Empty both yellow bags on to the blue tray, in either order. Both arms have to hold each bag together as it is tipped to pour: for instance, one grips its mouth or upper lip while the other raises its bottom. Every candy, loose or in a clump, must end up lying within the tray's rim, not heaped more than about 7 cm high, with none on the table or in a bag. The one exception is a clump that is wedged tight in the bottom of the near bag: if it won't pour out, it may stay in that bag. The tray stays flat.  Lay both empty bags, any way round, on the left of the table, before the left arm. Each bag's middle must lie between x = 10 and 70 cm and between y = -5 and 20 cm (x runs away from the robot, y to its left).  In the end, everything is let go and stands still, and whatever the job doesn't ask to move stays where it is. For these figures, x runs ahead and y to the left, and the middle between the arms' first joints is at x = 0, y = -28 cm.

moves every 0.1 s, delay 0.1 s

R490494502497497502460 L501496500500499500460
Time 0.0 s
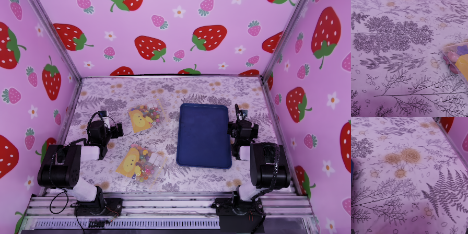C557 R582730390532546583595478476094 L413732393499550587600495503093

R480488503495494504460 L503492500499498499460
R469481507494492505460 L504487500499497498460
R459475511494491506479 L506480501500496498478
R458481509493492506488 L506475504501495498487
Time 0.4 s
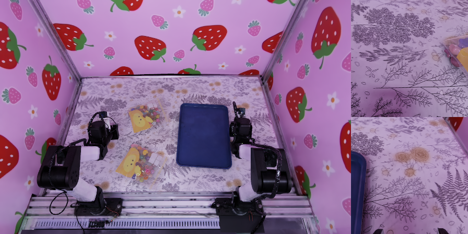C557 R577727391526551582596479482040 L413733392499553585600495505041

R458489505491493506500 L507474506501495498500
R458493503490494506500 L506477505501494498500
R460492504491495506500 L506479503500494497500
R460490506492495506500 L507480502500493497500
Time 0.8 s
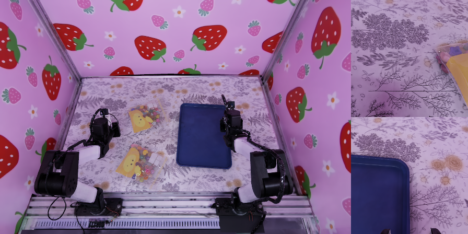C557 R562723394515558580598483494034 L416729392497554584600494508034

R460494506492496505500 L508479502500493497500
R461498505492496505500 L508479503501493497500
R459501505491496504500 L508480503501493497500
R459500505492497504500 L508481502501492497500
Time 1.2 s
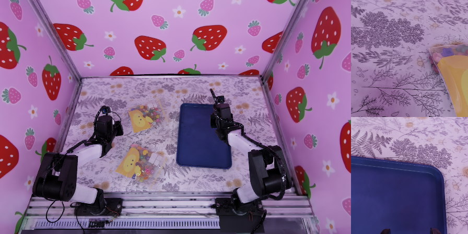C557 R549720397506563578599488502034 L420726392495557582599492512034

R460498507493497504500 L509481502501493498500
R460498507493497504500 L510480502501493498500
R460499507493497504500 L509481503501492497500
R460499506493497504500 L508481503502492497500
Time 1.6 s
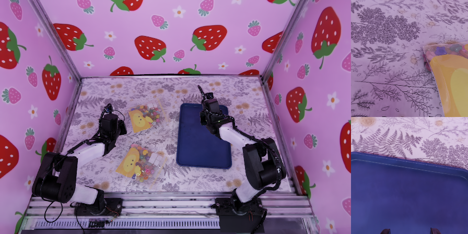C557 R537719399499567574599492508034 L423725391493559580598491515034

R458500506493496504500 L508483502502492497500
R457501506493496504500 L509485501501492497500
R458502506493496504500 L509486502501492498500
R457503505492495504500 L509487503501492498500
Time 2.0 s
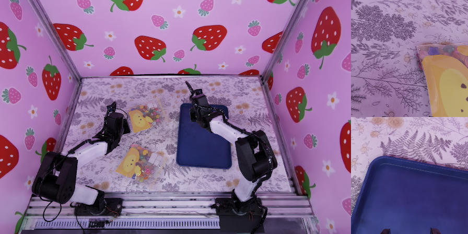C557 R522719403492572569599497514034 L428723391490560579597489521034

R456503505492495504500 L508490502500492498500
R457503505492495504500 L507493501499492498500
R456504504492494505500 L507495501499492498500
R456506503491493505500 L507495501499492498500
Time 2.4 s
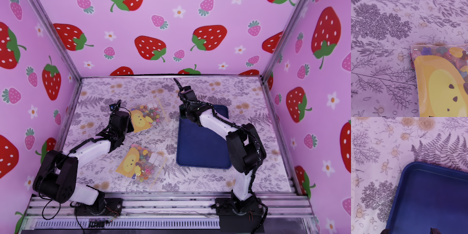C557 R511719405486575565598501520034 L431722391488561578596487525034

R458506503491493505500 L507495502499492498500
R470505501493496503500 L503494502500494499500
R474506499493496503500 L502494502500494499500
R477506499494496502500 L501495502500495499500
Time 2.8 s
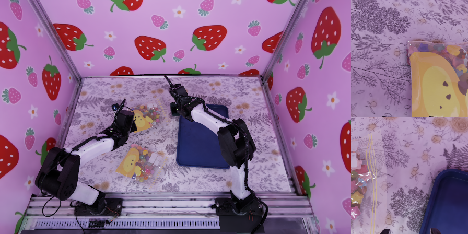C557 R498720408478578559596508526034 L434722390486563576595485529034

R475506501494496502500 L503494503500495499500
R477506500494496502500 L503494503501496499500
R480505498495496502500 L502493503501496500500
R484505498495497502500 L501494503501496500500
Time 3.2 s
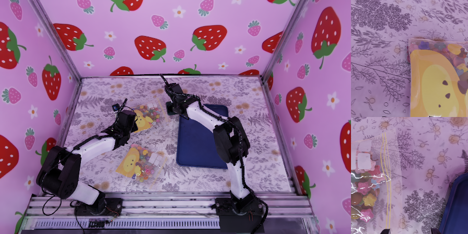C557 R492721409474580554595512529034 L435723390485565575593485532034

R486505498496497502500 L501493503501496500500
R485505499496497501500 L501493503501497500500
R485505499496497501500 L501493503501497500500
R485504499496497501500 L501493504501497500500
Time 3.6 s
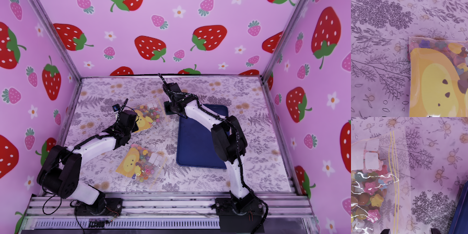C557 R489722410471581552594514531034 L435723390484565574593484534034

R488504498497497501500 L501493504501497501500
R491504497497498501500 L501493504502497501500
R493503497 L501492503502498501500
R494503498 L500493503
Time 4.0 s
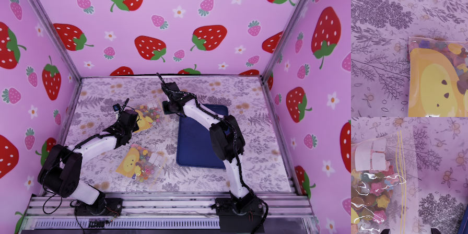C557 R487722410469581550593516532034 L436723390483565574592484535034

R494503499 L499496502
R494502499 L499498501
R495502499
R497501498
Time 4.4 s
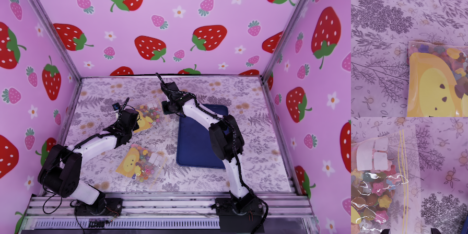C557 R486722410469582549593516533034 L435721391482564574592484536034

hold
hold
hold
hold
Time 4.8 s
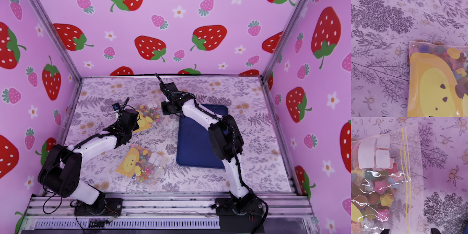C557 R485723409469582548593516533034 L435721391482564574592484536034

R494504509 L502505509
R488508517 L504509517500499500500
R483518524501499500500 L505519525
R483527524 L505524528
R489523515 L503516521503499498500
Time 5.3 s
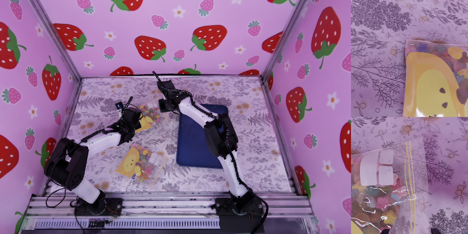C557 R481726415468581549593517533034 L437726394480566572592487537034

R493523510499498499500 L501515516504499498500
R496521506 L502513513505499497500
R496521506 L502519511504499498500
R498525505 L500526506
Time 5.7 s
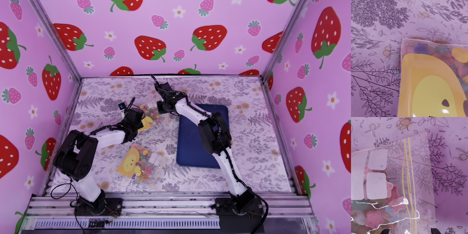C557 R479734418469583546593517533034 L438733399480565573592486538034

R500525503503498500500 L497526501
R502526500 L496524497
R503523498 L495520495
R503519499 L496517495
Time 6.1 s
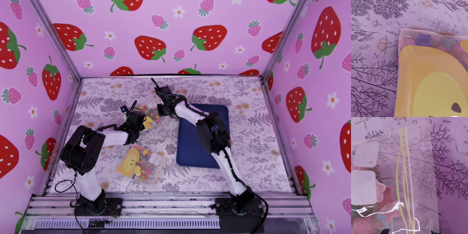C557 R478740418468583547593517534034 L438739400480565573591486538034

R504517498501499499487 L495517493499500499487
R506517496499499498487 L495517492498500500487
R509518494498499497473 L495518490496501500472
R510518493497499496479 L495518490496501501478
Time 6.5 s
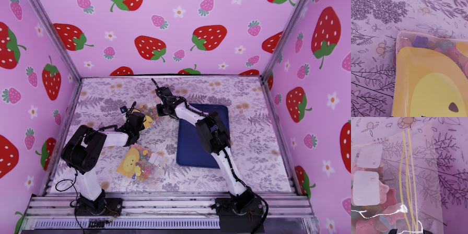C557 R477741420465579550592518535014 L438739401480561576591482538015

R509517493497499496493 L495517490495501501493
R509517492497499497500 L497517491495501500500
R509516492496499497500 L497517491495501500500
R508516492496499497500 L497517491495501500500
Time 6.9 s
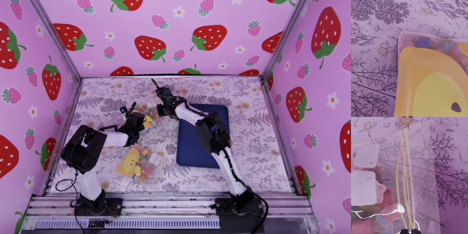C557 R477741420466579550592518535004 L438739401479561576591483538002

R510507496496500497497 L495508492495501500499
R512499499496500497497 L492499494495501500499
R512487498499500498497 L494487494498501501499
R512476496502499499497 L496476494501501502499
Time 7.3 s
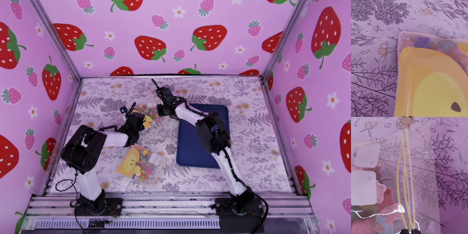C557 R477741420465579550592517536004 L438739400480561577591482538002

R520463497 L505464494
R528451498 L513453497502499502499
R525453504503501499497 L510455502504498502499
R521456509505502501497 L504460507506497501499
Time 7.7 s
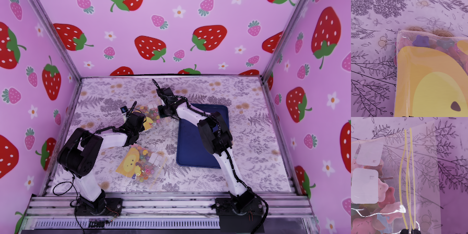C557 R480739416465582546591517538004 L440736397481565574592486536002

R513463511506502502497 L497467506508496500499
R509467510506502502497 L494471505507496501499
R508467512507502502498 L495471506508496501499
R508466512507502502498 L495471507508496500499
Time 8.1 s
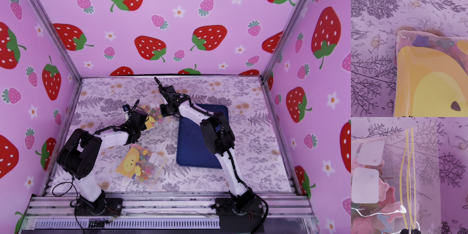C557 R482737416466583545591517538004 L442735397482566573593486535002

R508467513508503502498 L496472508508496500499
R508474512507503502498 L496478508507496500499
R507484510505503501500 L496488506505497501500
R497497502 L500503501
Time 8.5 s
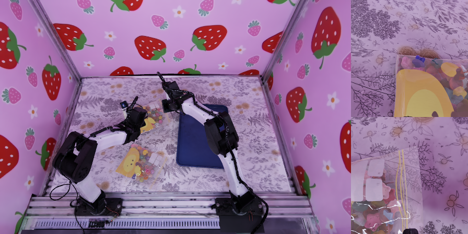C557 R486728419466579551592517535000 L441725399478559578591484538000

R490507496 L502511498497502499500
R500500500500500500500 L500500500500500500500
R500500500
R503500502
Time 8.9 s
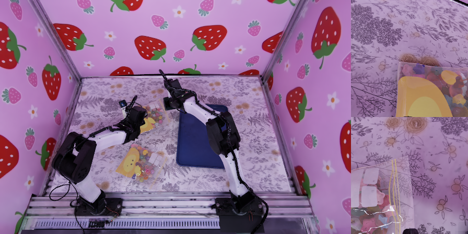C557 R487726420467578553593516534000 L440724400477558578591484539000

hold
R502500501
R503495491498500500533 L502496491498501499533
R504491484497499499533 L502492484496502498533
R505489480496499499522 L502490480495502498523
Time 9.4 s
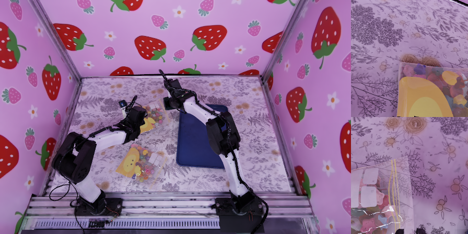C557 R487726421467578553593516534011 L440724400476558578591484539010

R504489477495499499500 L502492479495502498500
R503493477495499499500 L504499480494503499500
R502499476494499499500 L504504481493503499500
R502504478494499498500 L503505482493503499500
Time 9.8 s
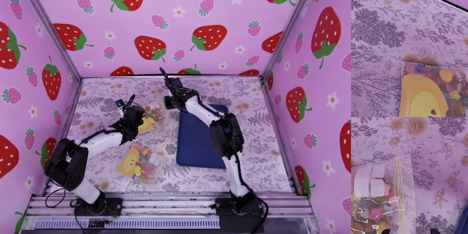C557 R488720417467578553592516535033 L439718396477558578590482540033

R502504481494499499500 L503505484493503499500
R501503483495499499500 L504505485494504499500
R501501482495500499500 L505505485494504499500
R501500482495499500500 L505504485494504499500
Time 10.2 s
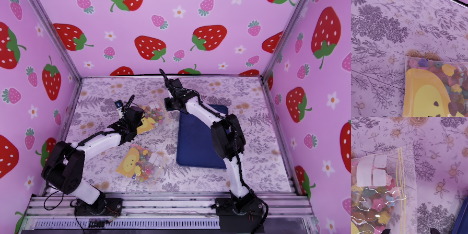C557 R489720414467580551592515535033 L439717393477561576590483540033

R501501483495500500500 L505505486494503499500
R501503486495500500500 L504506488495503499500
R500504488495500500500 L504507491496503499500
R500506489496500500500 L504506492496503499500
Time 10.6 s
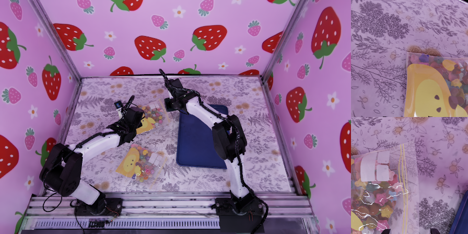C557 R489719412467580550592515535033 L439717391478562575590484540033

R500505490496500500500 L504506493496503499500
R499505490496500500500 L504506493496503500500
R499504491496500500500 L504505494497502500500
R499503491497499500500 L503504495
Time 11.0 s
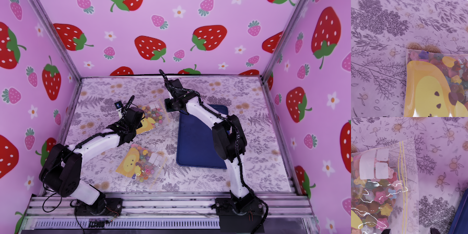C557 R489719411468581549592516535033 L439717390479564574591484539033

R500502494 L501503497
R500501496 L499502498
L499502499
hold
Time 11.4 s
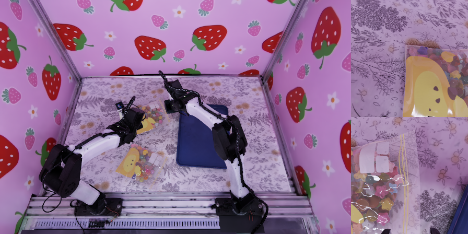C557 R489720409468582548592516535033 L440718389480565574591484538033

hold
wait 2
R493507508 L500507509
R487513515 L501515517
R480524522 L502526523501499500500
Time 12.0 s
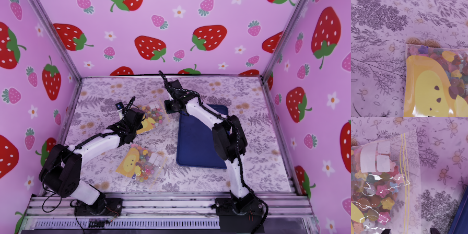C557 R489719410468582547592516535033 L440718389480565574591484538033

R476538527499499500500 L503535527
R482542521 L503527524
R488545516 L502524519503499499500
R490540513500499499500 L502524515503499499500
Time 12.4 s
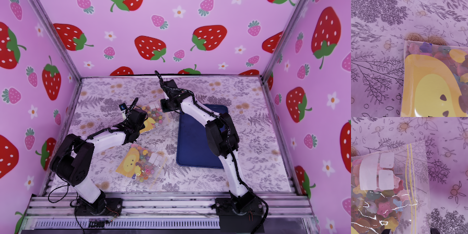C557 R484726415467582546592516536033 L441728394479566572591485540033

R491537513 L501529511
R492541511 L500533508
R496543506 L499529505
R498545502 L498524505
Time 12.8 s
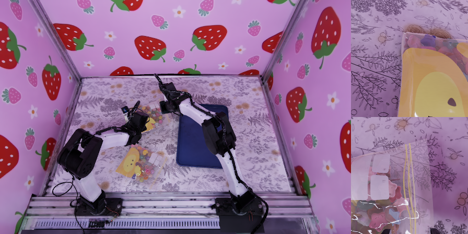C557 R482732417466581547592517536033 L441737396479566572590485540033

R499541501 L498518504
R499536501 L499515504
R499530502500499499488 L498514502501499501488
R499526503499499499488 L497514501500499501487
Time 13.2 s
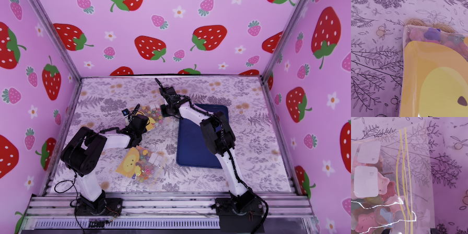C557 R483738416467581547592517536030 L441740396480564574590482540031

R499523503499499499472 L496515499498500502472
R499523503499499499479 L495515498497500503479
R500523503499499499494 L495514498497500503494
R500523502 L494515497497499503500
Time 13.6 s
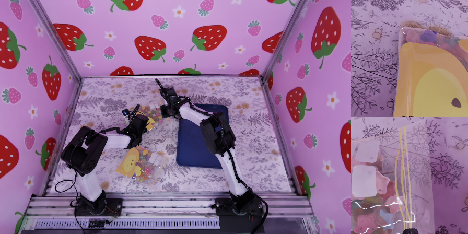C557 R482739416466581548591517537000 L442740397481562576590481539002

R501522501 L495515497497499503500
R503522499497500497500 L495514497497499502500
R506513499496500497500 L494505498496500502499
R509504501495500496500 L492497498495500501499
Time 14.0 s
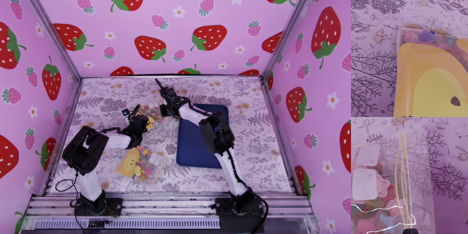C557 R481739419464578551591518538000 L441740398479561577590481539002

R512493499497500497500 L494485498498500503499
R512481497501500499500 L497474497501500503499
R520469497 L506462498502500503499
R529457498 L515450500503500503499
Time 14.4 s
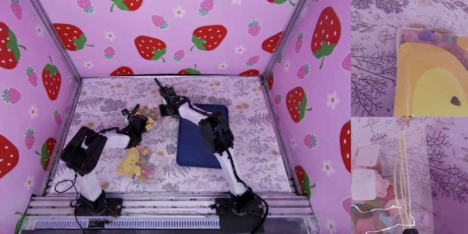C557 R480739418463579548590518540000 L440739396478563575590484540002

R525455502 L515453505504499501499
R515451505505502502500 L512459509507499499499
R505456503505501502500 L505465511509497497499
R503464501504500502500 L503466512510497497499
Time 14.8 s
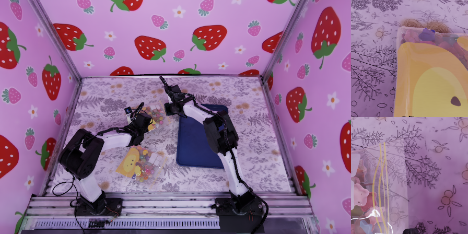C557 R488737418466581547592516537000 L443736394477566572592490538002

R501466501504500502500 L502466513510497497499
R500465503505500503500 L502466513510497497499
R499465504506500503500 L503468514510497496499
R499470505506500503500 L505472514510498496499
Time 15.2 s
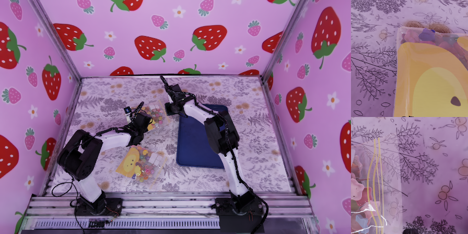C557 R489736417467582546592516537000 L443734393476566571592491539002

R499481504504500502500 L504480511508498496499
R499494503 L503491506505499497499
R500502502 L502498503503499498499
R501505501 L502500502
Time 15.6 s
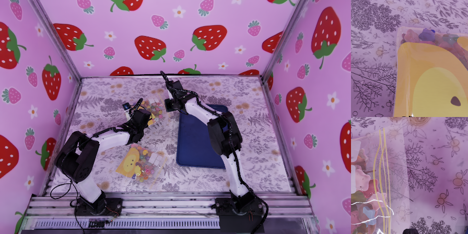C557 R488727418465579551591516538000 L443727397476561576591486540002

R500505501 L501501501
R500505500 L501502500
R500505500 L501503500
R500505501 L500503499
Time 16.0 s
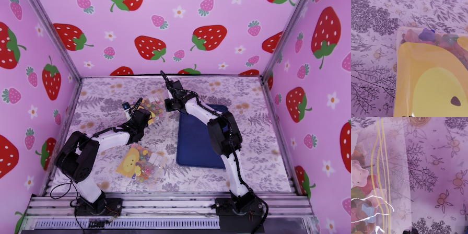C557 R488727418465578551591516538000 L444726397477559577590484540002

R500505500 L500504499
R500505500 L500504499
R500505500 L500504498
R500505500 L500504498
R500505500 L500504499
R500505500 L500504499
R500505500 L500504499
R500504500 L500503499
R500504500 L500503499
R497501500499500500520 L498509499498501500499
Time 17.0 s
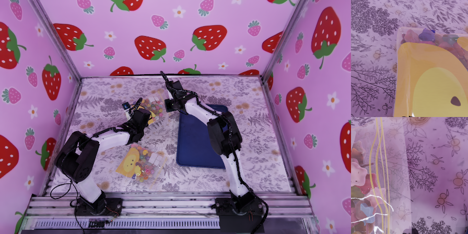C557 R488728418465579550591516538000 L444726398477559577590484540002

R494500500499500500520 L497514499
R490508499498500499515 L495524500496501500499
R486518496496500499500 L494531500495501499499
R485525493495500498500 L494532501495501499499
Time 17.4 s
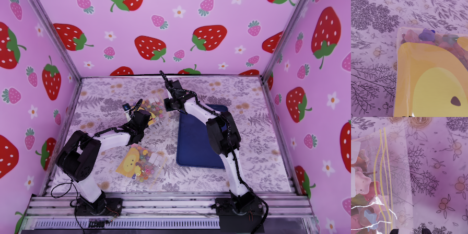C557 R487728420464578551591516538020 L444728397477559577590484540002

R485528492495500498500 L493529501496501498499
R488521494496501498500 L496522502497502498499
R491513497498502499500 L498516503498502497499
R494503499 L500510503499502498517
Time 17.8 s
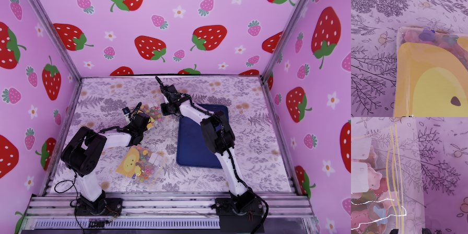C557 R482738418465582546591517539020 L441738397476563574590485541002

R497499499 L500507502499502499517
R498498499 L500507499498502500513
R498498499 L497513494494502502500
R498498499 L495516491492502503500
